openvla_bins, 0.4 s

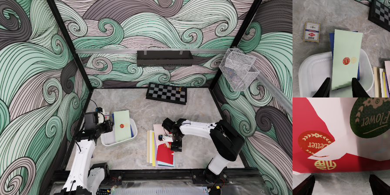R 199 314 889, 10 64 76, 15 -77 62, 90. L -228 167 813, 20 -2 98, 95 -25 -20, 36. Camera 890, 0 -66 -75

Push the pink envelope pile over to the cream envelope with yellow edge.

110 127 128 128 118 118 254 128 128 128 128 128 128 102
